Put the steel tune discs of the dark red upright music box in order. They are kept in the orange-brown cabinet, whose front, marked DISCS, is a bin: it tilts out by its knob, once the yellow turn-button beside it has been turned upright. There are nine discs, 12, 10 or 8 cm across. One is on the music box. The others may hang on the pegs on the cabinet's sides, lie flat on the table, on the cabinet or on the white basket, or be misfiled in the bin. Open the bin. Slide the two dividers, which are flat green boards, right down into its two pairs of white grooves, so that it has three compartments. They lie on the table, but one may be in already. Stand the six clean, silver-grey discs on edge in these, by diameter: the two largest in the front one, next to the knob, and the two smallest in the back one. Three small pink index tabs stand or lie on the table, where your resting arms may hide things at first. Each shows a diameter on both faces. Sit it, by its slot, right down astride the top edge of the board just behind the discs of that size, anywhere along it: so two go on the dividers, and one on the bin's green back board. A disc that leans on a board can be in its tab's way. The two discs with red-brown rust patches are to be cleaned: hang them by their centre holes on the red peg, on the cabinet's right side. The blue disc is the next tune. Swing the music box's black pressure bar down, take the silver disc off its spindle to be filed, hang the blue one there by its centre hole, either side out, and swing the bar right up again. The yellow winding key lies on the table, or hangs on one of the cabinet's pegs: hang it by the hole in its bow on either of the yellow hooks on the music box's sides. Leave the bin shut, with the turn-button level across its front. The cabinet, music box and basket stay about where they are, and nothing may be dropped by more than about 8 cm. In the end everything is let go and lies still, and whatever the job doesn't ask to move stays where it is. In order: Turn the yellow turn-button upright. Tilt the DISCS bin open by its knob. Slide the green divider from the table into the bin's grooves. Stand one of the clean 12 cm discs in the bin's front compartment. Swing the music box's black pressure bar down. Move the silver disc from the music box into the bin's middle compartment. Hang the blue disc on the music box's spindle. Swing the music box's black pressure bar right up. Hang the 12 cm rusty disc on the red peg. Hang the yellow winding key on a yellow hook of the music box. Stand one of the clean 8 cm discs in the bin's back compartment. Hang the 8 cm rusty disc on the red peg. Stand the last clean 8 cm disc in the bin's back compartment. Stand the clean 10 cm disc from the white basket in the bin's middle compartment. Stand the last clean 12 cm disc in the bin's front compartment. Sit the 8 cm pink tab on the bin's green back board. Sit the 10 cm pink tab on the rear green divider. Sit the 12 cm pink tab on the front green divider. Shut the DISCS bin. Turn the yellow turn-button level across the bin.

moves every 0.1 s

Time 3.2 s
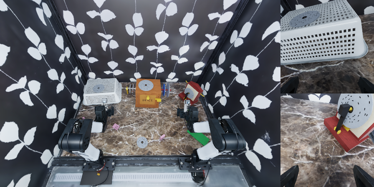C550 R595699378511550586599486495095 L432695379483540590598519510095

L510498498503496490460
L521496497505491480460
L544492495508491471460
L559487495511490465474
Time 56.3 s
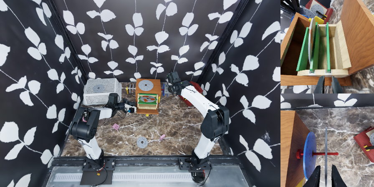C550 R559665398503579561600501495015 L495684377586532539496581442014

R500499499501500501479
R500498499501500501493
R499497500
R499498500
R500497499
R499498499
R499498499500499501498
R503496500
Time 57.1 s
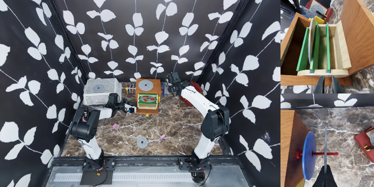C550 R559666398502579562600501495003 L495684377586532539496581442014

R507495501
R511496500
R513496499
R513497498
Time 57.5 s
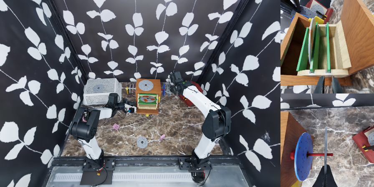C550 R563666398502579561600502495003 L495684377586532539496581442014

R510497499
R510496499
R511496500
R516496499
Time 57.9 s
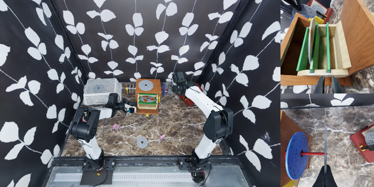C550 R567666398501579561600502495003 L495684377586532539496581442014

R520497499
R512496499
R504494500
R497493502503498500498
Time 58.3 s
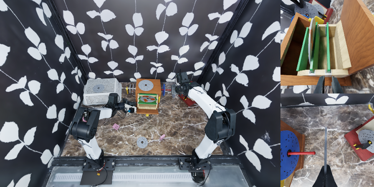C550 R572666397503580560600501494003 L495684377586532539496581442014

R496493502
R496494502
R497494502
R498494501
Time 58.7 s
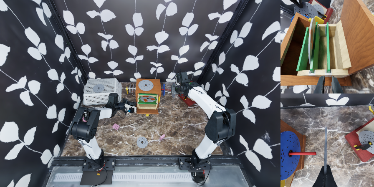C550 R572666397502579561600501495003 L495684377586532539496581442014

R499495501
R499497501
hold
hold
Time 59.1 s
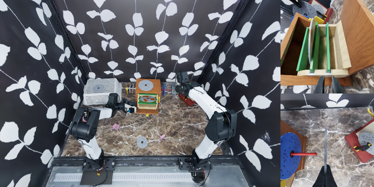C550 R572664397502579562600501495003 L495684377586532539496581442014

hold
R502500487498496492498 L495500492499501500500
R505500474496491483498 L489499483498502501500
R504499457495486476498 L478492471499503501500
R503498447494483472498 L471483459501504501500
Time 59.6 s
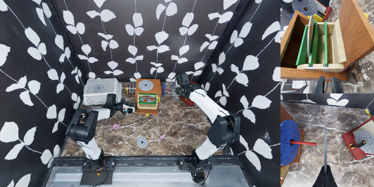C550 R571663390506579561599489505003 L490684374586534540496580441014

R500499444494482471498 L465482457503504500500
R499500445494483470498 L462488459504503499500
R492503447494482470498 L469510466500503499500
R487504448495481469498 L477525471497503499500
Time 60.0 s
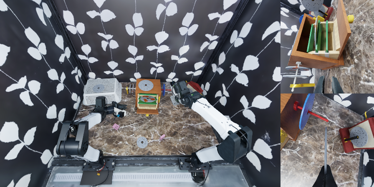C550 R567661373512577563590465526003 L477680366584532543498583444014

R475504450496479469498 L492522478497504499500
R466503452497477469498 L499513484498504499500
R457504458498475470498 L503506488499504499500
R454506463499475470498 L503504490499504499500
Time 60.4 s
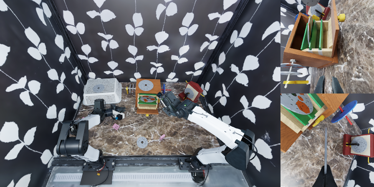C550 R550660358510574567567445551003 L475683364585532542497582443014

R453507473499475470498 L503504490499503499500
R450509481500476470498 L503504490498503499500
R452507491501477473498 L502504492498502499500
R456506495502479476498 L502503494
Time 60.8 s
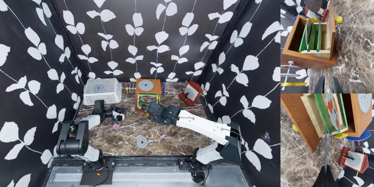C550 R532663351507572569535434566003 L476684362586532540496582442014

R462505500502481479498 L501501496
R463504503502483481498
R469505504502486484498
R474504504502489486498
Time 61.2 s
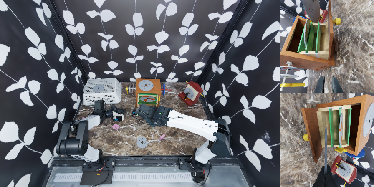C550 R521664350504571570514430570003 L476685361586532539496581442014

R485504503502494490498
R493502503502497492498
R498502503502500494498
R500502503502500495498
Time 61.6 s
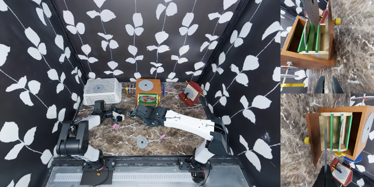C550 R517664351503570571506429570003 L476685361586532539496581442014

R500502502501501495498
R500503502501501495498
R500503501501501496498
R502503500500501497498
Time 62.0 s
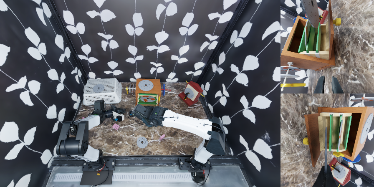C550 R516664351505569572505428569003 L476684361586532539496582442014

R503502499
R502501500
hold
hold
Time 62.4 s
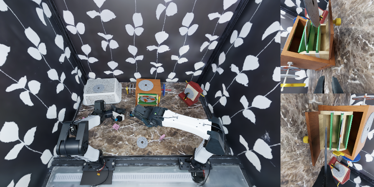C550 R517664351507569572503428569003 L476684361586532539496582442014

hold
hold
R498502499501500502498
R496504499502499502498
R496507498502498502498
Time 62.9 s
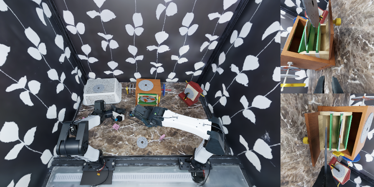C550 R516665351506569572504428569003 L476684361586532539496582442014

R497510498502498502498
R500512501
R501510506
R501508509
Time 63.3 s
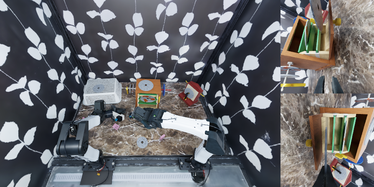C550 R516668351505569573504427568003 L476684361586532539496582442014

R501509512
R502510513
R502513514
R501515513
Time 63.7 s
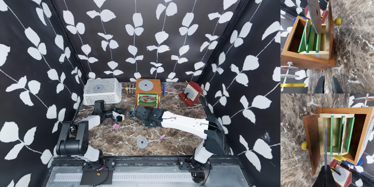C550 R516669355505567574505426567003 L476684361586532539496582442014

R500517512
R500519512
R499519512
R499518512
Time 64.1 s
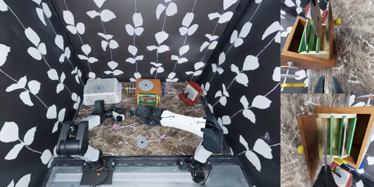C550 R516673359505567574505426567003 L476684361586532539496581442014

R498518512499497500498
R499519515499497500498
R499521518499497500498
R500521520
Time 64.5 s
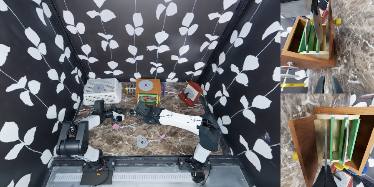C550 R516676363505567574505425566003 L476684361586532539496581442014

R500522521
R499519518498498500498
R499517515498497500498
R499515512498497500498
